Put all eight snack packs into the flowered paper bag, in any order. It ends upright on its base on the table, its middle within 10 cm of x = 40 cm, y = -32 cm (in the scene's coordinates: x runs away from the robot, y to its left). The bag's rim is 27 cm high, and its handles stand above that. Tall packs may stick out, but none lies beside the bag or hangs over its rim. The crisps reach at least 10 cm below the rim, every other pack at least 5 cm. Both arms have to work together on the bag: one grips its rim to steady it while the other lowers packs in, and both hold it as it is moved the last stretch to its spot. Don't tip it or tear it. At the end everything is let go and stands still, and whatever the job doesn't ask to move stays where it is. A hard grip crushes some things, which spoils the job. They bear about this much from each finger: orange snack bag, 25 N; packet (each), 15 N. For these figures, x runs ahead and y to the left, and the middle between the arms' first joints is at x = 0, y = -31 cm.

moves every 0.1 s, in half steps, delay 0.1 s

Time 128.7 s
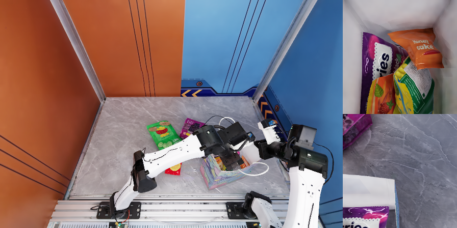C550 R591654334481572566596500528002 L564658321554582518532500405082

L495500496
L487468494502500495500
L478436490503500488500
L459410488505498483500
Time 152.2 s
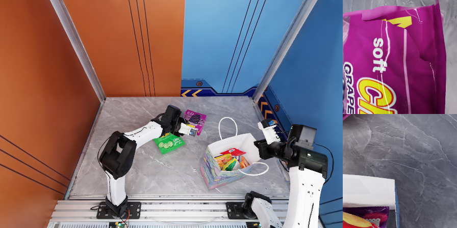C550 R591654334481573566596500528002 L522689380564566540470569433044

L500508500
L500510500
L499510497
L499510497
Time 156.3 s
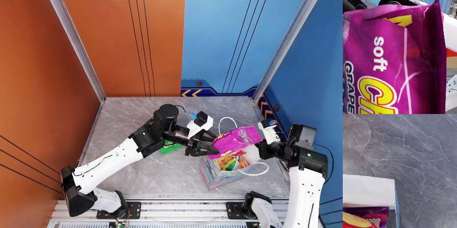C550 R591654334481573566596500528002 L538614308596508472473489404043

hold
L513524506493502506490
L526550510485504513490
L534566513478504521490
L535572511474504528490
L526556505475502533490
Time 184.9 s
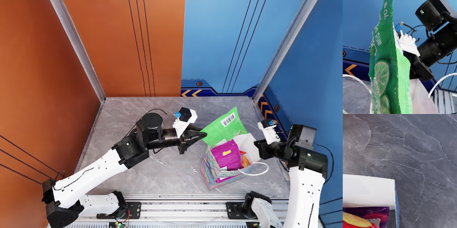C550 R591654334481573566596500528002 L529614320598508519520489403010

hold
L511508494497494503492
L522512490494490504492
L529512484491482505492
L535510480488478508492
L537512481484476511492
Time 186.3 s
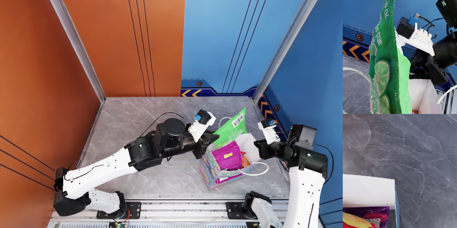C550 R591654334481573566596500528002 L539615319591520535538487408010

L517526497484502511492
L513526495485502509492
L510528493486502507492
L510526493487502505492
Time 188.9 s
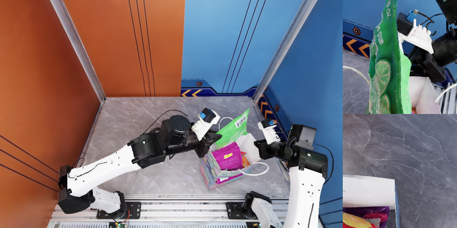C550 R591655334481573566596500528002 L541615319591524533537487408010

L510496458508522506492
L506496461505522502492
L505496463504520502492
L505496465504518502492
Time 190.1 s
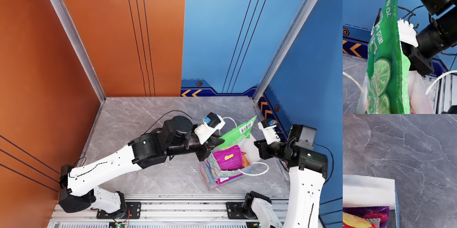C550 R591655334481573566596500528002 L542615315593526526529492405010

L499496493
L498496495
L500496496
L500496496
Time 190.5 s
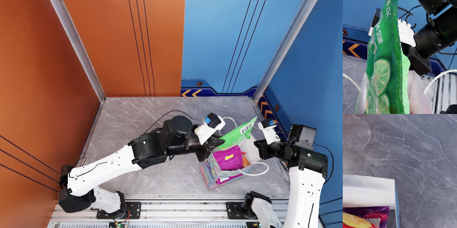C550 R591655334481573566596500528002 L542615314593526525528492404010

L499496497
L499496497
L499496497
L499496497
L499496497
L499496497
L499496497
L499496497
L498496499
L505504509492498503492
L512512518490496509492
L517520525485494515492
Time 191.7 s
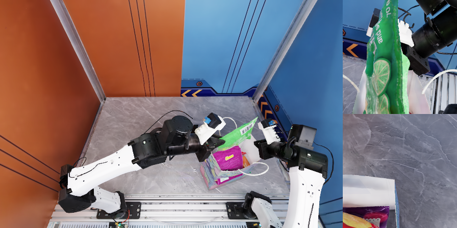C550 R591655334481573566596500528002 L543615314593527524527492404010

L520530533484492517492
L520540539480492520492
L521550542478490521492
L523556543477490523492
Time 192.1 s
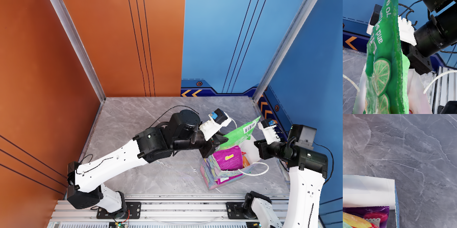C550 R591655334481573566596500528002 L546615317591534523528490405010

L522564540476492524492
L523570537477494527492
L521574531476498529492
L509564524481496524492
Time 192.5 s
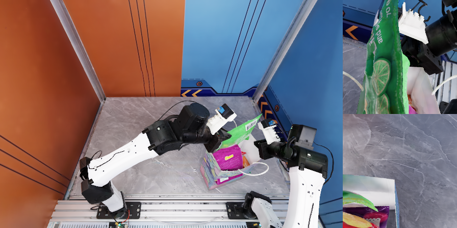C550 R591655334481573566596500528002 L552618322589541521529487405010

L496562520481496524492
L492570523482494527492
L496576529483492529492
L494576528485490528492
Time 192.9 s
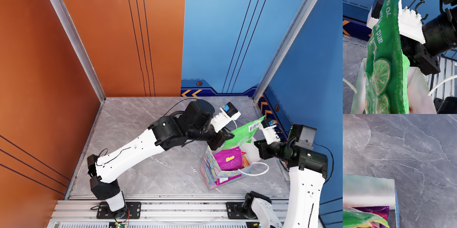C550 R591655334481573566596500528002 L553618322589543517526484405010

L492580527485490528492
L492586527484488530492
L492590527484488532492
L494596528484488532492
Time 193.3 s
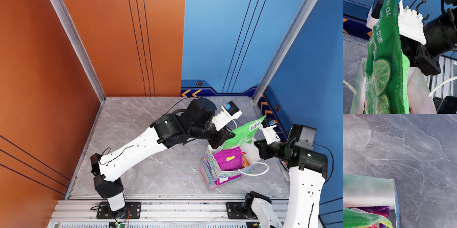C550 R591655334481573566596500528002 L554619322588544516526483405010

L492596527484488532492
L490596526484488532492
L491594525485488533492
L489594524485488533492
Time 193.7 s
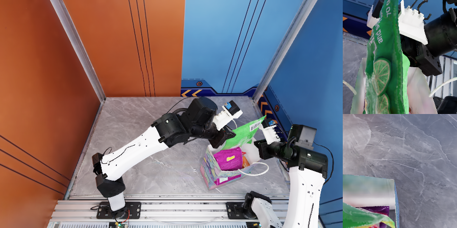C550 R591655334481573566596500528002 L554619323588545515526482405010

L489594524486488531492
L489594524486488531492
L489594524486488531492
L489594524486488531492
L489594524486488531492
L489592524486488531492
L488592523486488531492
L489592524486488531492
L488592523486488531492
L488592523486488531492
L500500500500500500492
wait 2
L499508502
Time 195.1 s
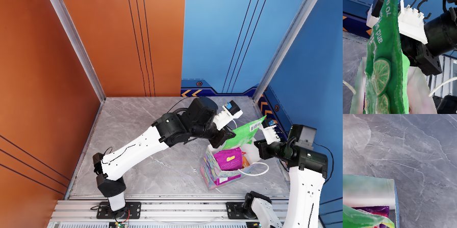C550 R591655334481573566596500528002 L554619323588545515525482405010

L498508504
L498508504
L498508504
L498508504
L498508504
L498508504
L498508504
L490504513495494502492
L481500522489492500492
L474496530484490497492
L467492536480488496492
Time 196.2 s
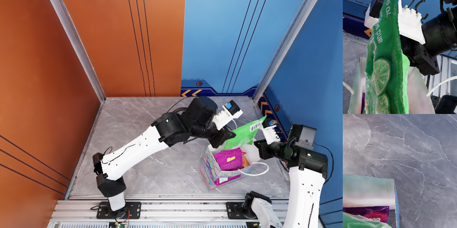C550 R591655334481573566596500528002 L554619323589545513524479405010

L463494538480488496492
L461496538482488496492
L460498535486488496492
L464496528490488498492
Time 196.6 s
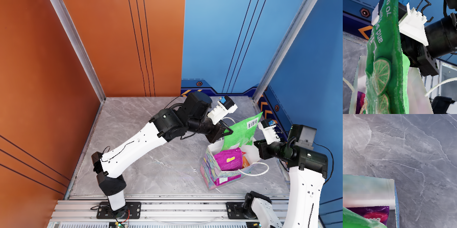C550 R591654334481573566596500528002 L552619326590543509523470407010

L464494526492490499492
L464492528492490499492
L461494529492490499492
L458496530492490499492
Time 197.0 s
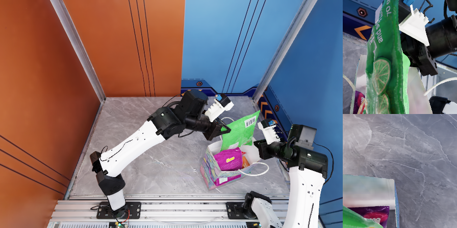C550 R591654334480572566596500529002 L551619328591542505521466408010

L462494527494488499492
L464492521497488501492
L468492519499486502492
L468492519499486502492
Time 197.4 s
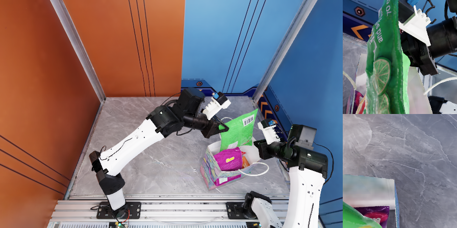C550 R591654334480572566596500529002 L550619329591541504520463409010

L468492519501486503492
L468492519501486503492
L471492516502488501492
L478490514502490501492
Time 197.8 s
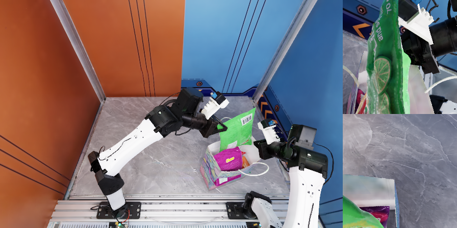C550 R591654334480572566596500529002 L548619330591541505522462410010

L486488511504492500492
L495490511506494501492
L498490510507494499492
L500490511507496499492
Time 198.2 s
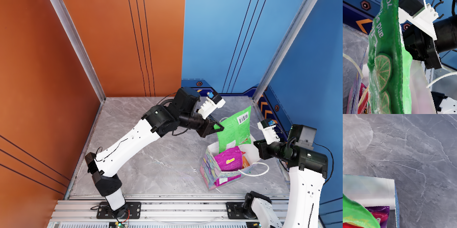C550 R591654334480572566596500529002 L546620330590543506525460412010

L500490509508498497492
L503490508508498497492
L503488508508498497492
L504488506508500497492
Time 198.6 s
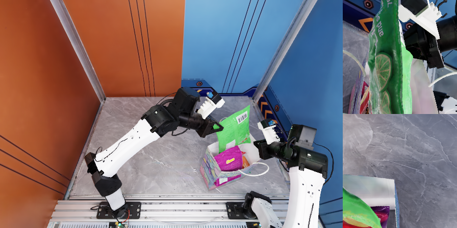C550 R591654334480572566596500529002 L545620330590544507526461412010

L504488506506500496492
L505488504507500494492
L507488505507502494492
L507486503507502494492
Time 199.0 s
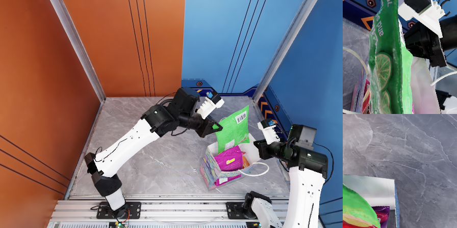C550 R591654334480572566596500529002 L545620330589545508527461412010

L507486503507502494492
L508484506508500492492
L510480507509500491492
L510480507509500491492
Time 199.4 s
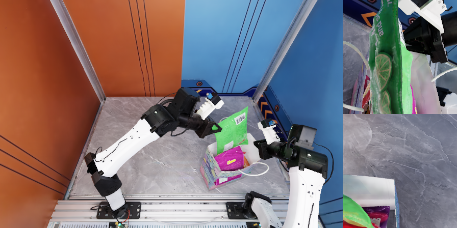C550 R591654334480572566596500528002 L544621330588546507528461412010

L510480507507500490492
L508482506506500492492
L507486505505500493492
L505492504
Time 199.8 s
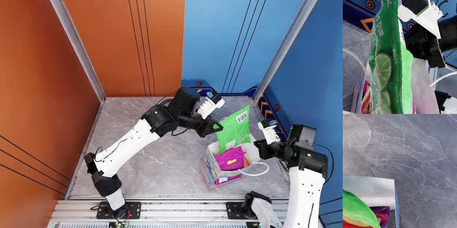C550 R591654334481572566596500528002 L545619330590543508526462411010

L503496503
L498500504
L498504505
L498504505
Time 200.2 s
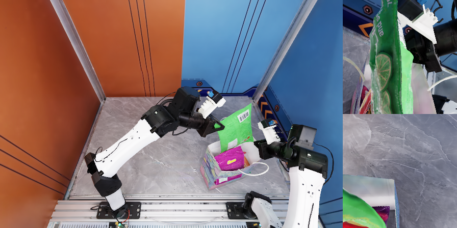C550 R591654334481573566596500528002 L546618330591542508525462411010

L498504505
L498514504
L498522504
L500532504500498504492
L499534502
L498536499500498509492
L501538498501498512492
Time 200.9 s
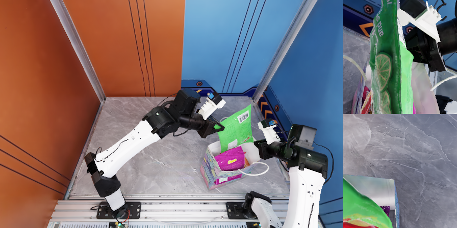C550 R591655334481573566596500528002 L547622331590542508525463411010

L503534497502496510492
L503538497503496512492
L503542497502496514492
L504546500502494516492
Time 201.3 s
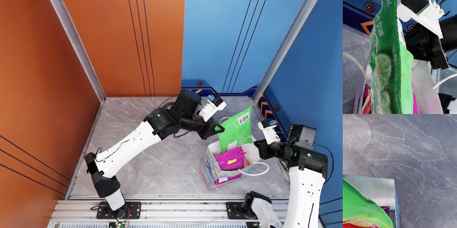C550 R591655334481573566596500528002 L547622330590543509525465410010

L504546500502494516492
L501544503500496515492
L501544503498496514492
L500544504498496514492
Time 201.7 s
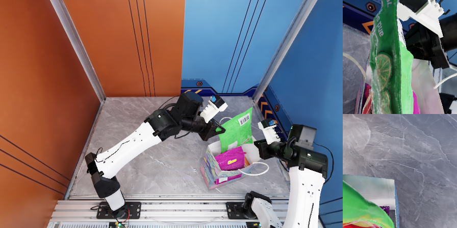C550 R591655335481573566596500528002 L548622329590543510526466410010

L500544504498496514492
L500544504498496514492
L500542504496496514492
L498542504497496512492
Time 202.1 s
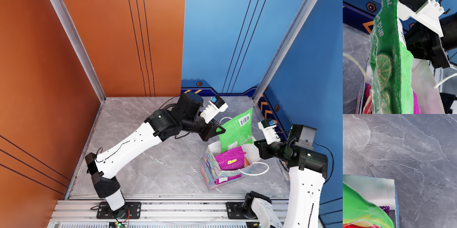C550 R591655335481573566596500528002 L548623329589544510526467409010

L498540504495496511492
L498536505495496511492
L499530506493498510492
L497498497
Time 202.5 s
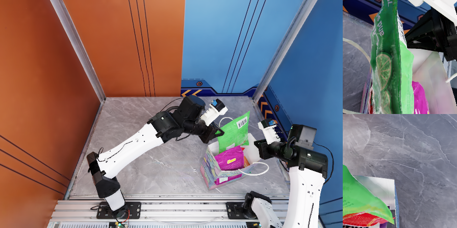C550 R591655335481573566596500528002 L549630330586550511530468410010

L492480494
L492474494
L493474495
L493474495501500494492
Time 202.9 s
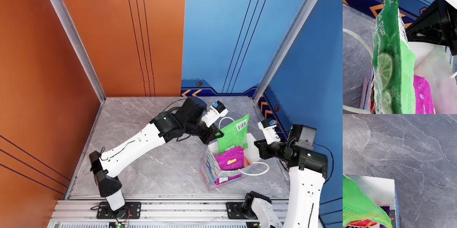C550 R591654335481573566596500528002 L548631330585551511531467411010

L494474493501502494492
L496474494501502494492
L496474494501502494492
L499476493501502492492
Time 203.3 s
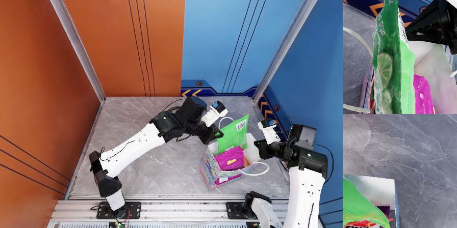C550 R591654335481572566596500528002 L548631330585551510531467411010

L500478496503502493492
L500480496503502493492
L500480496503502493492
L498486495503502493492
L497492492503500493492
L497500492503500493492
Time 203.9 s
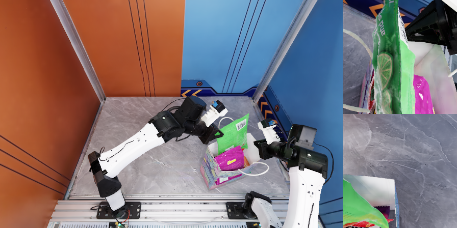C550 R591654335480572566596500529002 L547629330586550511530468410010

L496512494
L495522496
L497526497500498500492
L499524497
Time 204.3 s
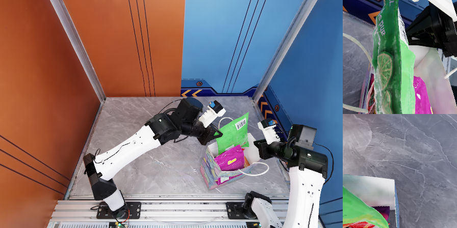C550 R591654335480572566596500529002 L546629329588546512529468410010

L501524498
L503524499
L503524499
L503522499
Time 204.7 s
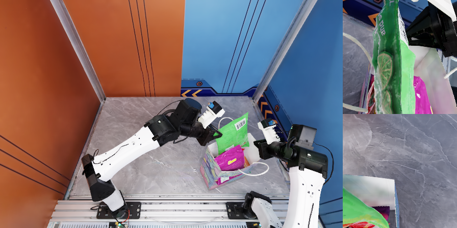C550 R591654335480572566596500529002 L546629329588546512529468410010

L503522499
L503522499
L503520499
L503518499
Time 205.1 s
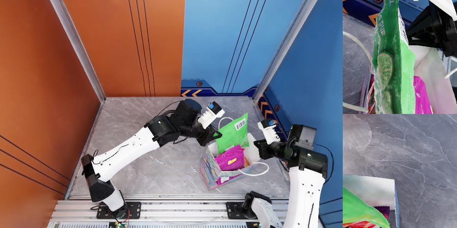C550 R591654335480572566596500529002 L546630329588546513530468410010

L500514500
L500512500
L500510500
L500508500
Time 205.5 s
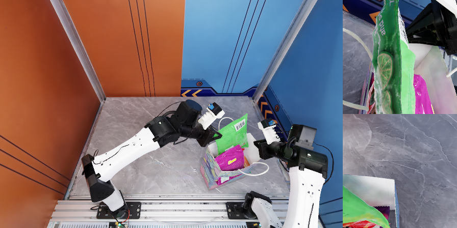C550 R591654335481572566596500529002 L546631329587547513530468410010

L500508500
L500508500
L500508500
L500508500
L500506500
L500506500
L502506501
L502506501
L502506501
L502504501
L502504501
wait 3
L502502501500500500522
L502502501500500500522
L502498501503500499517
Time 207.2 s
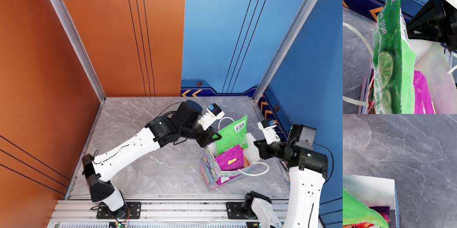C550 R591654335481572566596500528002 L546632327586549511530467411030

L503492508
L504492511504498495500
L504492511504498495500
L502492510504498495500
L502492510
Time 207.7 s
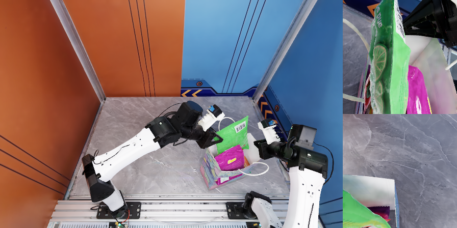C550 R591654335481572566596500528002 L546632327587549511530467410030

L479468504
L457444498
L437426485505502502500
L422406474509504504500
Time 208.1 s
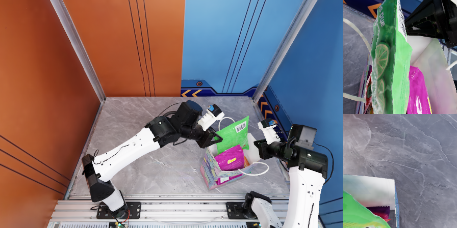C550 R591654335481572566596500528002 L544630328586549511531467411030

L434422447515512511500
L448452425519516522500
L473492414521518531500
L494522410522520538500
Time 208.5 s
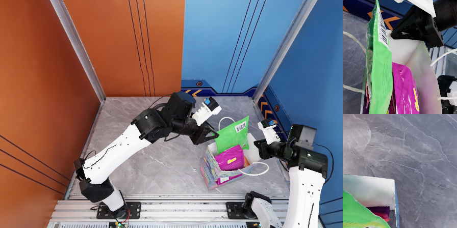C550 R591654335481572566596500528002 L538618319586551510525476406030

L497532448518510534500
L505546469516504533500
L503546477515502531500
L507534475516502527500
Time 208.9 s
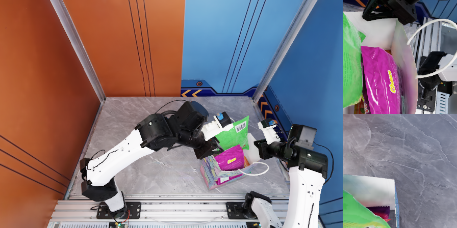C550 R591654335481572566596500528002 L541623310578562508521486403030

L501518478513502519500
L498512486512500516500
L495512491511500514500
L498512490511500514500
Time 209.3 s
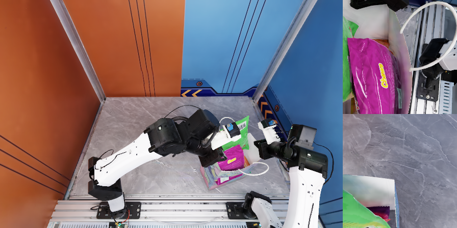C550 R591654335481572566596500528002 L544625306574566509519491402030

L499514487510502513500
L500512491510500513500
L497510492508500512500
L497508492509500510500
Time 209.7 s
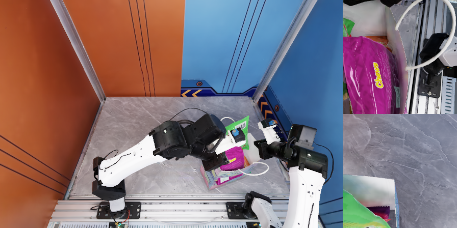C550 R591654335481572566596500528002 L546627303572569509518495402030

L495508491509500510500
L493506497507500510500
L491502500506500507500
L489502504506500507500
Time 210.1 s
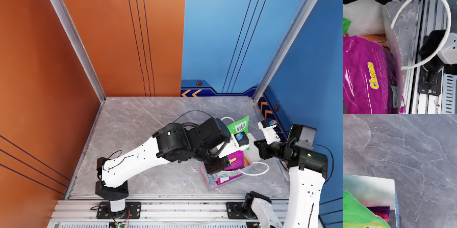C550 R591654335481572566596500528002 L547628302570571510517497402030

L488502503506500507500
L488500501504500506500
L490500502504498506500
L490502502
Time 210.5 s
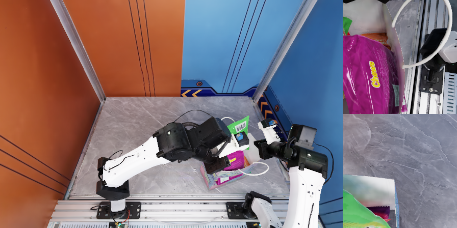C550 R591654335481572566596500528002 L546628302569571510517498401030

L493504501
L496504500
hold
hold
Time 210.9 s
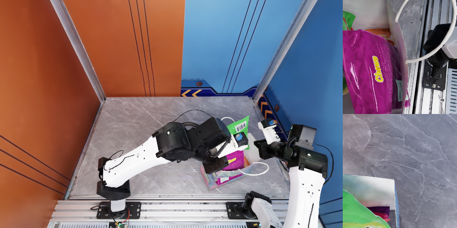C550 R591654335481572566596500528002 L545628302567573512518499402030

hold
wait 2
L519516497500502500492
L537534497500504500492
L551552499499504502495
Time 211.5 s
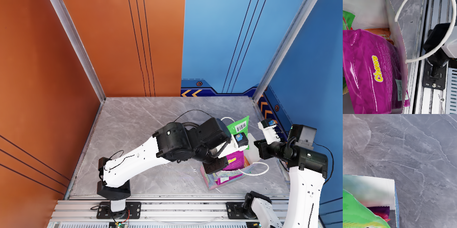C550 R591654335481572566596500528002 L546629302568573511517499401023

L559562500
L563560502500504500500
L563554502501504498500
L554546502501504498500
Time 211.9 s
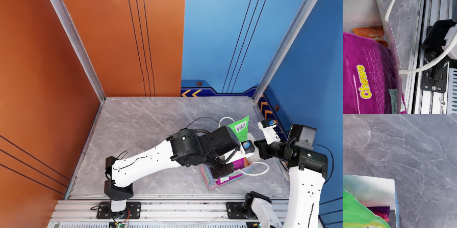C550 R591654335481572566596500528002 L553639301565576509515499401023

L547544503
L533544504500502500500
L524542504499502502500
L516528503
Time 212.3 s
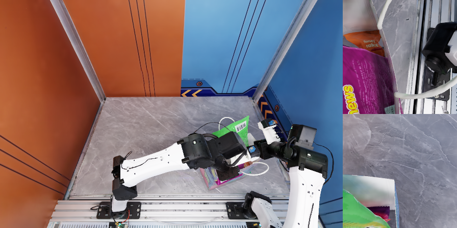C550 R591654335481572566596500528002 L558646302564576509514500401023

L514528502
L510528502499500502500
L510530502
L507520503
